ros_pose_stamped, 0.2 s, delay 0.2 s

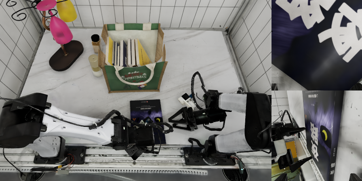R 124 -161 51, -8 91 -40, 1 -40 -92, 74. L 58 14 16, 21 -14 -97, -74 -67 -7, 92. Camera -118 0 752, 49 0 -87, 1 -100 0
right_pose: {position: {x: 0.1245, y: -0.1607, z: 0.0514}, orientation: {x: -0.837, y: -0.025, z: 0.030, w: 0.547}}
right_gripper: {position: 0.0744}
left_pose: {position: {x: 0.0577, y: 0.0143, z: 0.0160}, orientation: {x: 0.905, y: -0.406, z: 0.127, w: 0.020}}
left_gripper: {position: 0.0919}

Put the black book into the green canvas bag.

right_pose: {position: {x: 0.1243, y: -0.1606, z: 0.0513}, orientation: {x: -0.836, y: -0.024, z: 0.030, w: 0.547}}
right_gripper: {position: 0.0742}
left_pose: {position: {x: 0.0591, y: 0.0112, z: 0.0029}, orientation: {x: 0.905, y: -0.405, z: 0.129, w: 0.024}}
left_gripper: {position: 0.0917}
